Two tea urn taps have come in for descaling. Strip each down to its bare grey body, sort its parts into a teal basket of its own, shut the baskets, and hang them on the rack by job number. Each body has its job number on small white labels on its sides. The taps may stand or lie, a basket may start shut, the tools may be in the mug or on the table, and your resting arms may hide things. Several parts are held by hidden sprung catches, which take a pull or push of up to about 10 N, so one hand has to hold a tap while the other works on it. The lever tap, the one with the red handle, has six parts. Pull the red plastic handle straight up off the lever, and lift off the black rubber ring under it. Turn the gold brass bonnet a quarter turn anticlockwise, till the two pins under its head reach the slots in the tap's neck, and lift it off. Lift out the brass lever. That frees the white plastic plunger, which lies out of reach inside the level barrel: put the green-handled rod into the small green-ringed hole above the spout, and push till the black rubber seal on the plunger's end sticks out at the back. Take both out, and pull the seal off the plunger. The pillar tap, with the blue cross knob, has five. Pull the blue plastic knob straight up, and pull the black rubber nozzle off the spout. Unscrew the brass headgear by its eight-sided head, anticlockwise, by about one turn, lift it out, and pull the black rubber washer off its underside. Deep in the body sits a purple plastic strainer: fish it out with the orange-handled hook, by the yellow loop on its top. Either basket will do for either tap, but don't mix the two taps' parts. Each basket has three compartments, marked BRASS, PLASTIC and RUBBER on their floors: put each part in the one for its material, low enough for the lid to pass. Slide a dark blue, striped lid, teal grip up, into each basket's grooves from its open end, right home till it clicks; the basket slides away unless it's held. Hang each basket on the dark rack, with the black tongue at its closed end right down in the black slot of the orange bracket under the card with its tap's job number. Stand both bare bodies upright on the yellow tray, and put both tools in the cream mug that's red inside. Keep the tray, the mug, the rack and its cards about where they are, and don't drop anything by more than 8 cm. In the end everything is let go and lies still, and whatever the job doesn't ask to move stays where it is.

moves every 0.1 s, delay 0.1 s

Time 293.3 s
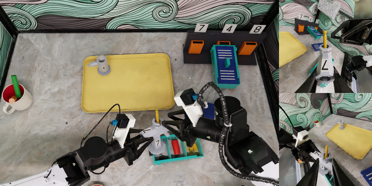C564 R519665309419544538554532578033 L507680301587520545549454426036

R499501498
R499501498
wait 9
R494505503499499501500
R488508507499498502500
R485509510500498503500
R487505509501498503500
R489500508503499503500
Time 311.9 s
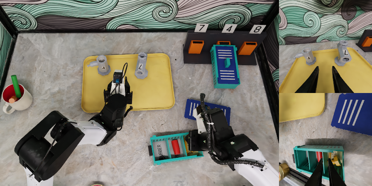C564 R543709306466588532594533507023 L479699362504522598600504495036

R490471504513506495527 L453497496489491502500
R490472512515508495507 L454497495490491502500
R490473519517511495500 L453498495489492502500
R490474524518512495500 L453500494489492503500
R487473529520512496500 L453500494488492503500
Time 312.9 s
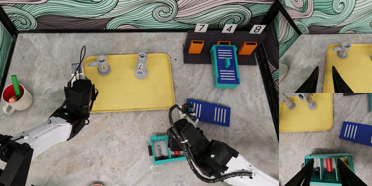C564 R532701312484579559599515508059 L442696359479545587598511518036

R483473537524511499500 L456495495490493503500
R482473537525511500500 L457491496490493503500
R482473537525511500500 L457488498491493503500
R482473537525511500500 L457487498491494503500
R482473537525510500500 L456489497490494504500
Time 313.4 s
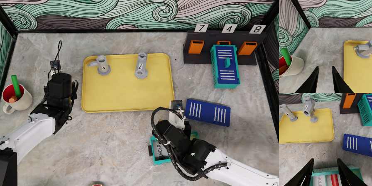C564 R525700321494566575600506503059 L423696356468556576595516528036

R482473536525510500500 L457489496490494504500
R482474534525510499500 L457489496490494504500
R482474534525509499500 L456488496490494504500
R483474533525509499500 L456489496490494504500
R484475533525509499500 L456491495490494504500
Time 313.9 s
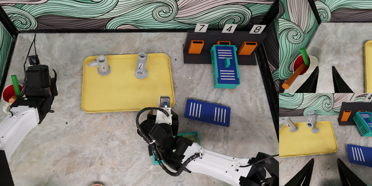C564 R519701331503549587600500497059 L404694355458563565590523536036

R483475532525510499500 L456494495489494504500
R482476531525509499500 L456498495487494503500
R480478534526510499500 L471500497490496503500
R478480538527510499500 L486500498493499502500
R477483541521509501500 L496501498495501501500
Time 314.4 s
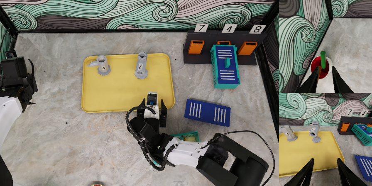C564 R511703342511528595599493491059 L388692353450568554586529542036

R480485542516507504500 L498499500497501501500
R483484539511505506500 L498497502
R492485531509505505500 L498496503
R494495525506504503500 L498496503
R494500521504503502500 L498498502
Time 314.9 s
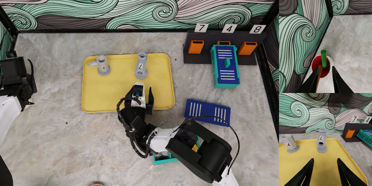C564 R502704355514515598599495487059 L388692352451570552586531540036

R494501521503503502500
R496499519503502503500
R497498517503502503500
R497498515503501502500
R496498514503501502500
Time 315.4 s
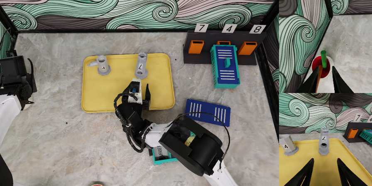C564 R500707360515514598599495485059 L388692353451570552586531540036

R497498514503501503500
R497497514503501503500
R497496514503501503500
R498495511503501503500
R499493509503501503500
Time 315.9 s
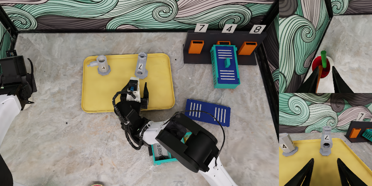C564 R498709363515514598599494486059 L388692353451570552586531540036

R500492507503501503500
R501492507503502503500
R501492507503502503500
R501492507503501503500
R501493506502501502500
R501496504
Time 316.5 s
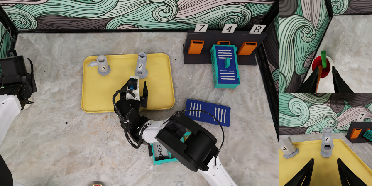C564 R498708364515513598599496485059 L388692353451570552586531540036

R500498502
hold
hold
hold
R504498511501500501500 L494504504499499499500
R507494521502500502500 L489508508498498498500
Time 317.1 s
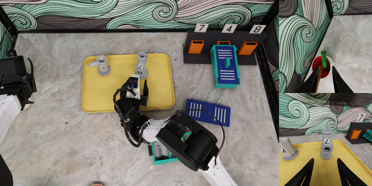C564 R498707365516512598599497485059 L388692353450570552586532540036

R507494521502500502500 L490509508498498498500
R505495522 L491511506
R500498518 L494511505
R498501518 L495510506
R500502516 L495509507
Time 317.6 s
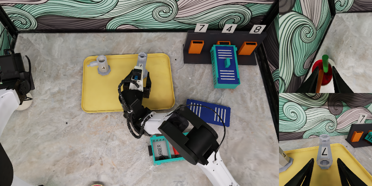C564 R501706374517511598599499483059 L384695355449571548585532542036

R500502510 L498505507
R499501505 L499504508502503499500
R497501501 L499504508502503499500
R497501500 L498505508501502498500
R497501500 L497506508
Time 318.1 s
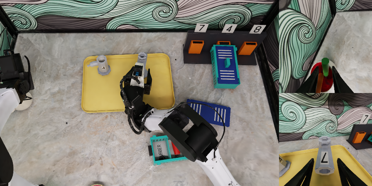C564 R502706377516510598599500484059 L382698357449571548585532542036

R497501500 L497506508
R498502500 L498506507
R499502499 L499504505
R499502499 L501502504502502499500
L501500504502502499500
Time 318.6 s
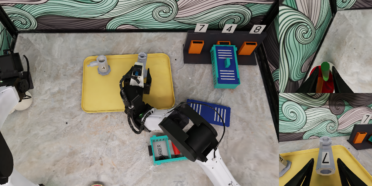C564 R501706377516511598599500484059 L380700358449572548585532542036

L502500503
L502501502
L502502502
L502502501
L501502500
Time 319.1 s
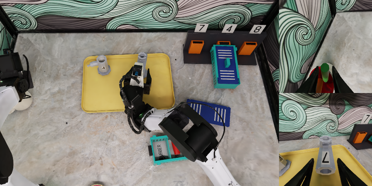C564 R501706377516511598599499484059 L380699359450571549585531542036

L501502499
L501503498
L501503498
L500503498
L500503498
L500503498
L500502498
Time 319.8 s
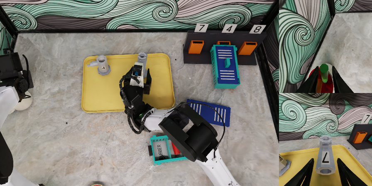C564 R501706377516511598599499484059 L381700360451571550586530541036

hold
hold
hold
hold
R500500500500501500460 L500500500500500500464
R500500500500501500460 L500500500500500500464
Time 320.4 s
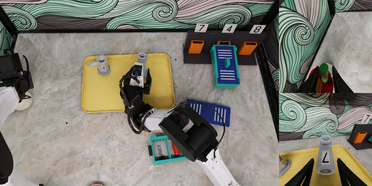C564 R501706377516511598599499484050 L380700359451571550586531541027

R501500500500501500460 L501500500500500500482
R501500500500501500465 L501501500499501500483
R501500500500501500465 L501501500499500500483
R501500500500500500465
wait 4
R490494491500495498490 L500493505
R479488482500489495490 L500485510
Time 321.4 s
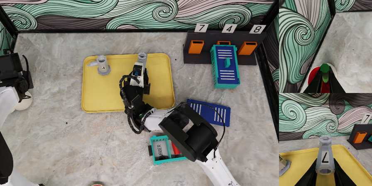C564 R501706377516511598599499484036 L380700360451571550586531541018

R477486479500487495490 L499482512
R468480473501483493490 L499476515
R462474471502480493490 L500474517
R465472474502481494490 L501477516
R464467474504480495490 L502476516
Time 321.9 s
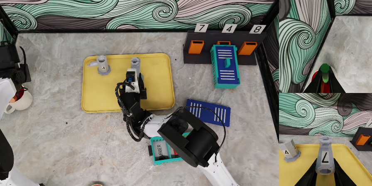C564 R494706369504512599599490497036 L379694364451572549586531540018

R463462474505480496490 L502475515
R467461477506482497490 L501477514
R465455475507482498490 L501471509
R464450474509481499490 L501467504
R469448477509483501490 L501467502
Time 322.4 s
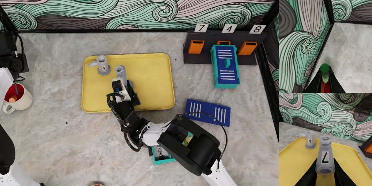C564 R483705360484515598595477519036 L380687369452573549586531540018

R467444475511483502490 L502467501502499498490
R466442474511482502490 L503470499502499495490
R469444476511484503490 L504473499502500493490
R467442474512483503490 L505478500503500488490
R467441472512482503490 L507484499502501484490
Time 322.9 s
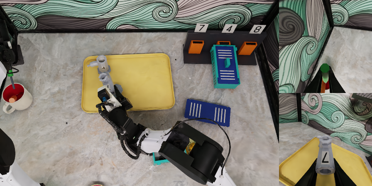C564 R471699350466514593587468537036 L381676370455574549588527539018

R470443474512484503490 L506489499502500483490
R469441472513483504490 L507491499502501481490
R467440470513482504490 L511492499502501480490
R470440473513484505490 L511491500502501481490
R468436471514483505490 L512490501502501480490
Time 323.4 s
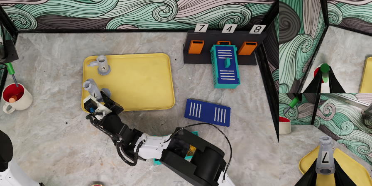C564 R461695341450513586576459550036 L382673369471581550592509539018

R466432470515482506490 L513490500502502479490
R474434478513486508490 L511492500502501484490
R476432481513488510490 L510492499502501486490
R474429479514487510490 L512492500502502485490
R479431483513490511490 L509491502503501488490
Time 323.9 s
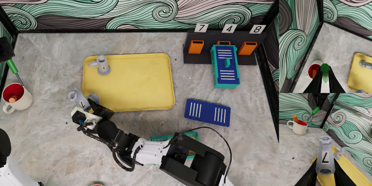C564 R452692333437513577563450560036 L385672369487585550592492538018

R473428477514487511490 L509490501503501485490
R480432481512490512490 L508491501503501489490
R480431481512489512490 L508490502503501488490
R487435487510492512490 L511489501503501484490
R491437491509494513490 L514488501503502478490
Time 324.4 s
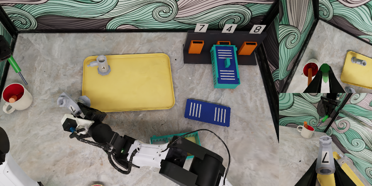C564 R445689327430510570555445563036 L387671369499586551590479538018

R494438493508496514490 L516487500503502474490
R495437494508496515490 L519488498503502472490
R495437494508497515490 L522488497503503470490
R495437494508497515490 L524487496503503470490
R496440495507497515490 L524485497503504469490
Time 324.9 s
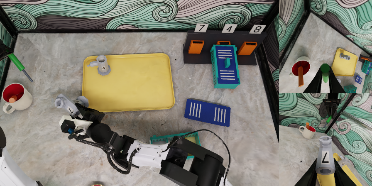C564 R444687326428510569553444563036 L390669368523582553581454537018

R498452496506498513490 L524485497504504469490
R500469497504499509490 L524485496504504468490
R500490499502500504490 L524485494503504468490
R500504500 L523487492503504467490
R500508500 L523490491502504467490
